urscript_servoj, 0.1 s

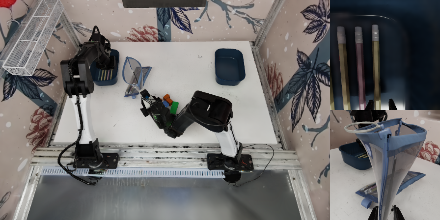R joints 65 116 43 66 31 -5, 290 92 121, 84 53 -11, 55 -83 14, 15. L joints 3 138 115 -48 6 0, 547 315 29, 32 -7 -95, 3 -100 9, 15. Camera -198 -36 882, 47 3 -88, 1 -100 -2
servoj([1.1356, 2.0228, 0.7579, 1.1490, 0.5493, -0.0933]) # right
rq_move(213) # right
servoj([0.0482, 2.4170, 2.0145, -0.8317, 0.1026, -0.0075]) # left
rq_move(212) # left

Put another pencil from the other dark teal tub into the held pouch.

rq_move(255) # right
servoj([0.0498, 2.4375, 2.0292, -0.8477, 0.1016, -0.0056]) # left
rq_move(209) # left
